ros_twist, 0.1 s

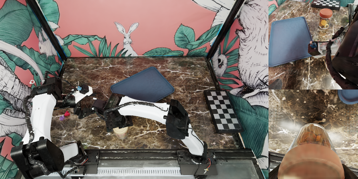R 133 92 106, -2 -2 -100, 26 -97 1, 84. L 208 212 236, 22 -82 -53, -96 -26 0, 93. Camera -139 8 871, 55 1 -83, 0 -100 -2

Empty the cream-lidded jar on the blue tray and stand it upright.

right_twist: {linear: {x: 0.039, y: -0.016, z: 0.114}, angular: {x: 0.35, y: 0.06, z: 0.01}}
right_gripper: {position: 0.043}
left_twist: {linear: {x: 0.000, y: 0.000, z: 0.000}, angular: {x: 0.00, y: 0.00, z: 0.00}}
left_gripper: {position: 0.093}
